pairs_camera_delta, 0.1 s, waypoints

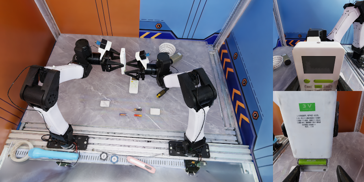R -43 -119 829, -100 -6 4, 7 -84 54, 59. L -73 -146 772, 100 8 -3, -9 84 -53, 54. Camera 842, 1 -50 -86

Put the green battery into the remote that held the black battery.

R: position x=+6 y=+0 z=-13 rotation rx=+1.1 ry=-0.8 rz=+0.3 grip=-4 | L: position x=-4 y=-3 z=+2 rotation rx=-0.1 ry=-1.0 rz=-1.7 grip=-42
